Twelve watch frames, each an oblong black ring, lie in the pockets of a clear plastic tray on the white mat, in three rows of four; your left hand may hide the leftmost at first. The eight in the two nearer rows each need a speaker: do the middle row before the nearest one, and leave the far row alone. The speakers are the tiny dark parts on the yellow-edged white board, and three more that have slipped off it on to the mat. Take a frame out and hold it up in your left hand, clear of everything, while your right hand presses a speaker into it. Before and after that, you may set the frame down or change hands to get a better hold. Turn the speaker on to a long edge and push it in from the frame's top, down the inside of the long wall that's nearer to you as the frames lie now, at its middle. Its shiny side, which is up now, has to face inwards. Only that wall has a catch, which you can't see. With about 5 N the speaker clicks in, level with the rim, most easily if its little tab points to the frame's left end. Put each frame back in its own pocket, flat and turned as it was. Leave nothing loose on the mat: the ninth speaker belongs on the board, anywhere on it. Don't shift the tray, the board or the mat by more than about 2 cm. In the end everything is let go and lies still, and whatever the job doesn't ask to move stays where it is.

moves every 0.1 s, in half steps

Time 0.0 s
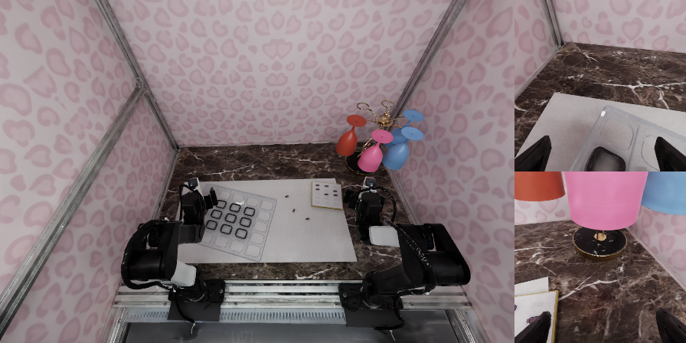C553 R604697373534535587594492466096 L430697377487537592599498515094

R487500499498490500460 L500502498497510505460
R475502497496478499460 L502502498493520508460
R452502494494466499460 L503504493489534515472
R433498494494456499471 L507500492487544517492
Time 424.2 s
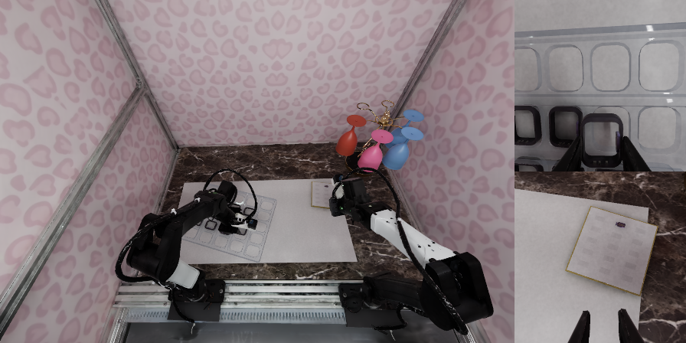C553 R570696358490581558598499518027 L475710337535594494469505405037

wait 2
L498504498496500503490
L495508497
L495512497495500503490
L495516495493500504490
L494518493491500504490
L494522493489500504490
L494522491489500504490
L496520493491500504490
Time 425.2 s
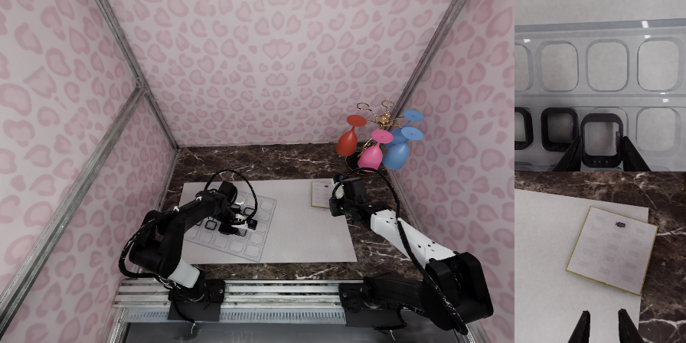C553 R570696358490581558598499518027 L475712336534594491469502405037

L496518493491500504507
L496518493491500504500
L496520491491500504500
L496520491491500504500
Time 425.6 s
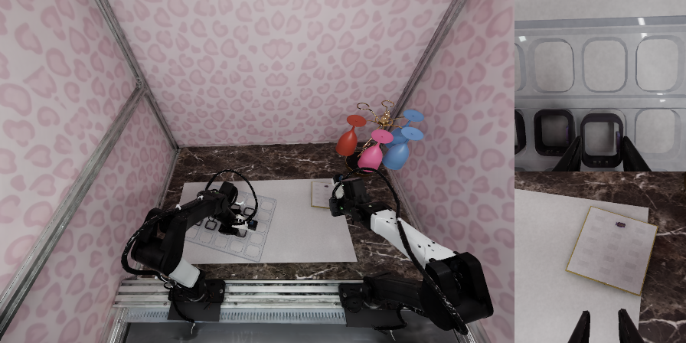C553 R570696358490581558598499518027 L475714335533594489469500405037

L496516493491500504500
L496514493493500504500
L497512495495500503500
L497510496
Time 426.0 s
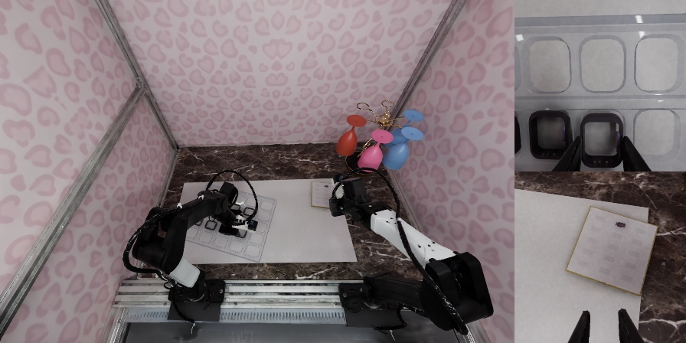C553 R570696358490581558598499518027 L474714335533594488469498405037

L497510495495500503500
L497510496
L497508496
L498504498
hold
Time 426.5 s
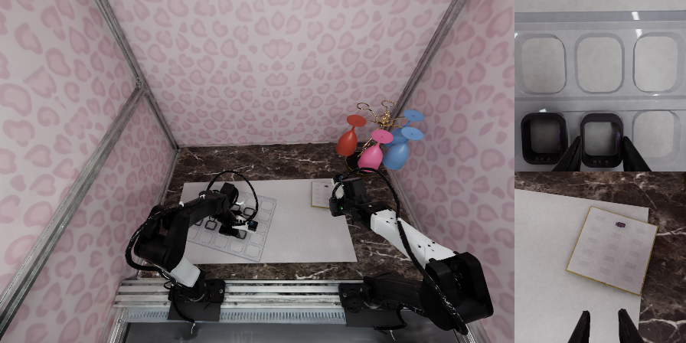C553 R570696358490581558598499518027 L474716334532594486469496405037

hold
hold
L500498500500500500514
L500498500500500500511
L500498500500500500506
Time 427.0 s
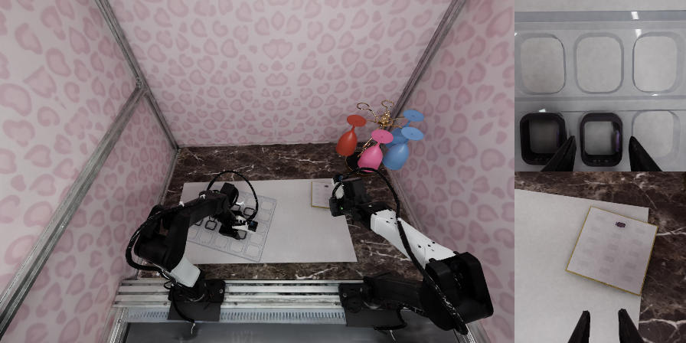C553 R570696358490581558598499518027 L474716334532594486469496405048

hold
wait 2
L501484506504500499500
L502470508508500498500
L502442508506500499500
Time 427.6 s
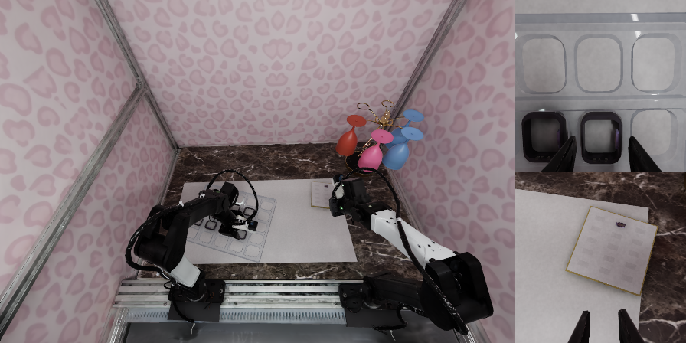C553 R570696358490581558598499518027 L474714335532594486469496405048

L499416504
L481398490
L459396468498500500500
L447416452493500504500
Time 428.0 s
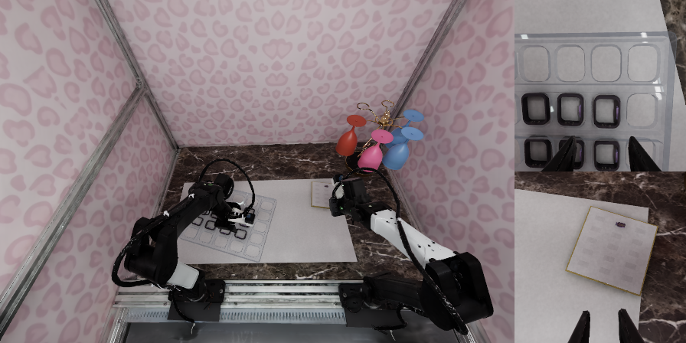C553 R570696358490581558598499518027 L472699336533594490471500404048

L450436449491502504500
L469466458490506502500
L484484471492506502500
L492492483496506501500
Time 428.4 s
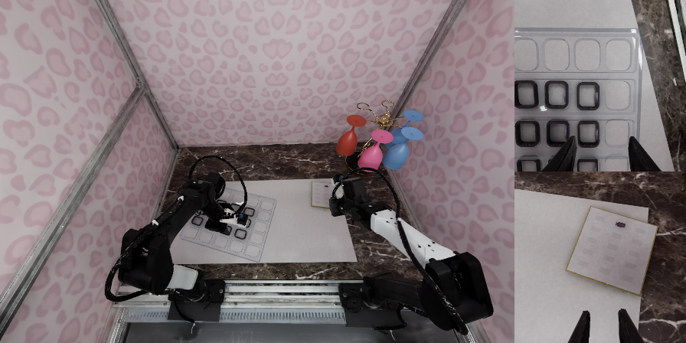C553 R570696358490581558598499518027 L467694331532594486471495404048

L498492492
L500492498
L500494500
L500494500
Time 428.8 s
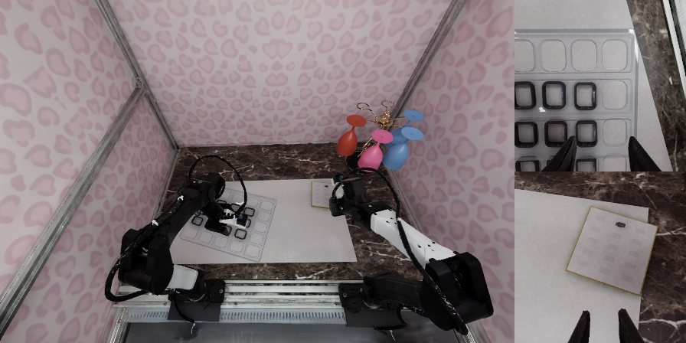C553 R570696358490581558598499518027 L467693330531594485469495405048

hold
hold
hold
hold
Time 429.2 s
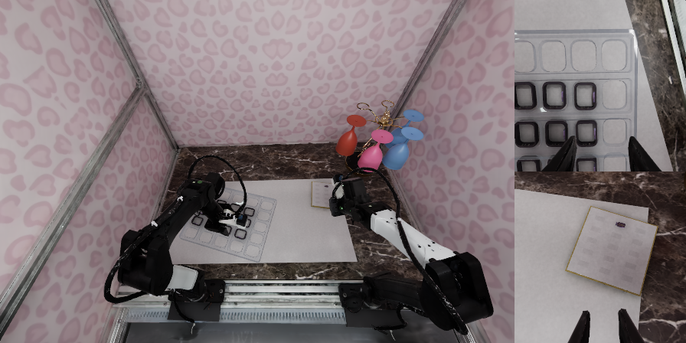C553 R570696358490581558598499518027 L467693330531594485469495405048

hold
hold
hold
hold
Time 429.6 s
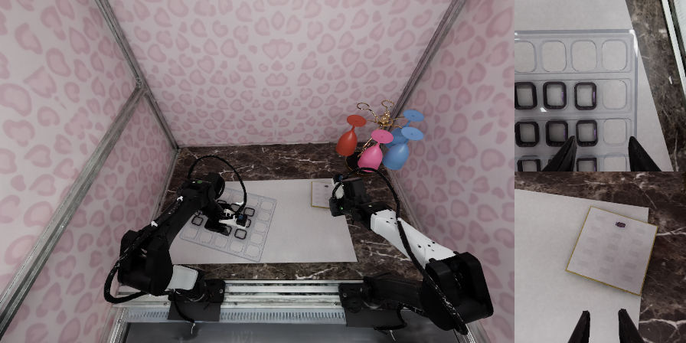C553 R570696358490581558598499518027 L467693330531594485469495405048

hold
hold
hold
hold
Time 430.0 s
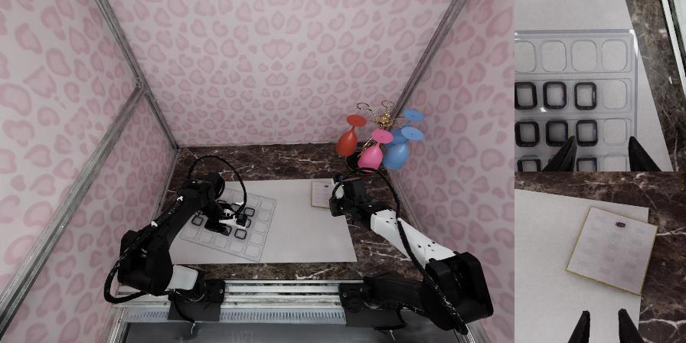C553 R570696358490581558598499518027 L467693330531594485469495405048

hold
hold
hold
hold
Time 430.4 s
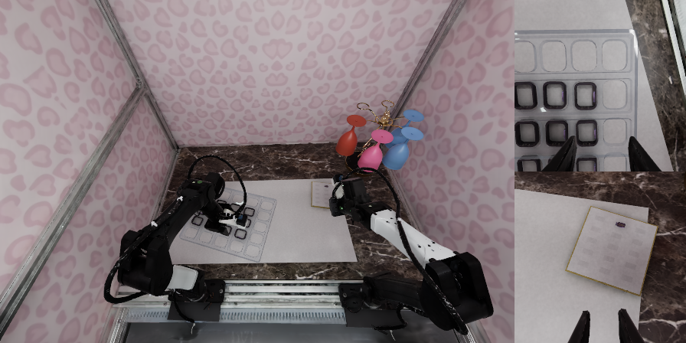C553 R570696358490581558598499518027 L467693330531594485469495405048

done
